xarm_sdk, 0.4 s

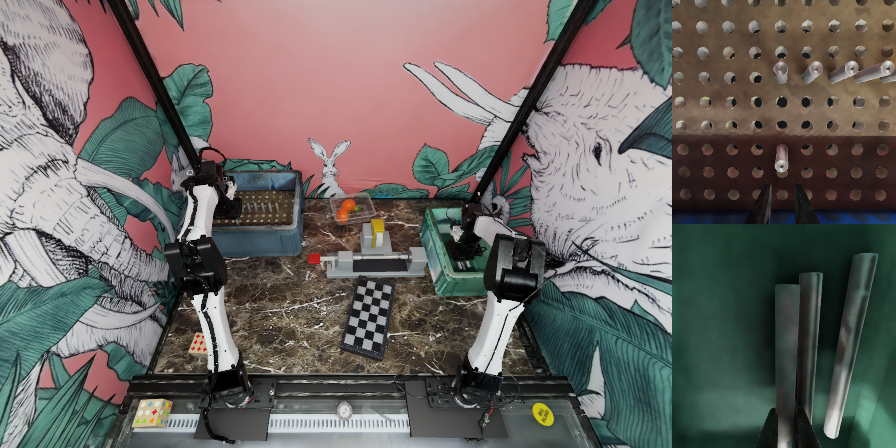R 419 -408 26, 9 -11 -99, 2 -99 11, 11. L 513 402 159, 36 1 -93, 2 -100 -1, 17. Camera -120 43 879, 64 0 -77, 0 -100 0
right.set_servo_cartesian([419.3, -408.0, 26.0, 173.6, -4.8, 1.9])
right.set_gripper_position(96)
left.set_servo_cartesian([513.1, 402.2, 158.9, -179.4, -21.3, 0.8])
left.set_gripper_position(153)

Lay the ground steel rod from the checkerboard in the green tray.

right.set_servo_cartesian([426.2, -408.1, 15.1, 173.5, -6.4, 1.9])
right.set_gripper_position(0)
left.set_servo_cartesian([523.8, 403.3, 118.9, -180.1, -18.4, 1.0])
left.set_gripper_position(160)
